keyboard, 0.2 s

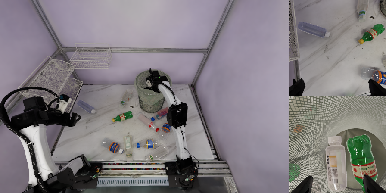R 45 738 626, -32 90 28, 90 19 40, 76. L -402 587 335, 14 81 57, 97 0 -23, 93. Camera 880, 1 77 63, 100 -2 0

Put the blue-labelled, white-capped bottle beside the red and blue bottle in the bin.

R> d8 r37 w2 i4 e1 j1
